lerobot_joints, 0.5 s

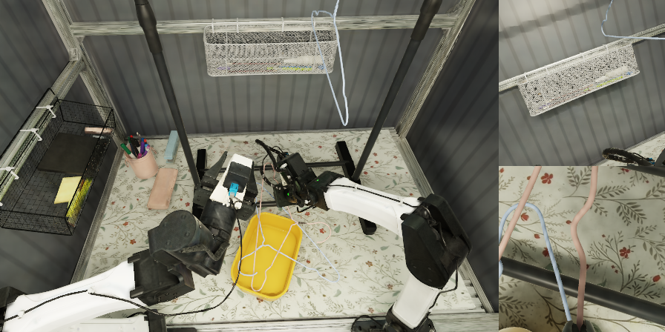R joints 37 101 72 -26 10 20, 375 -47 120, 55 23 -81, 28 -96 -9, 3. L joints -74 57 60 13 -55 32, 214 73 460, 94 -30 15, -24 -92 -32, 46. Camera -133 51 871, 64 0 -77, -3 -100 -3
{"right_j1.pos": 37.5, "right_j2.pos": 101.0, "right_j3.pos": 72.5, "right_j4.pos": -25.8, "right_j5.pos": 9.6, "right_j6.pos": 20.2, "right_grip.pos": 4, "left_j1.pos": -73.7, "left_j2.pos": 56.7, "left_j3.pos": 59.6, "left_j4.pos": 13.1, "left_j5.pos": -55.0, "left_j6.pos": 32.1, "left_grip.pos": 50}

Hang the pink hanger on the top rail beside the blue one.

{"right_j1.pos": 34.9, "right_j2.pos": 94.9, "right_j3.pos": 79.7, "right_j4.pos": -37.3, "right_j5.pos": 10.0, "right_j6.pos": 16.5, "right_grip.pos": 0, "left_j1.pos": -73.7, "left_j2.pos": 56.7, "left_j3.pos": 59.6, "left_j4.pos": 13.1, "left_j5.pos": -55.0, "left_j6.pos": 32.1, "left_grip.pos": 50}
